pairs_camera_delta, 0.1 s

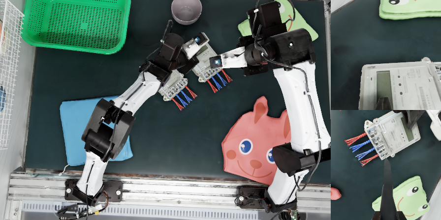R 225 -154 741, -8 -11 99, -19 -97 -13, 18. L 115 -210 913, 69 -37 63, 54 83 -10, 0. Camera 940, 0 -13 -99

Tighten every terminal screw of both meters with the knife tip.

R: position x=+0 y=-1 z=+12 rotation rx=-1.5 ry=-0.9 rz=+0.1 grip=-18 | L: position x=-2 y=+6 z=+9 rotation rx=-1.5 ry=-1.0 rz=+0.2
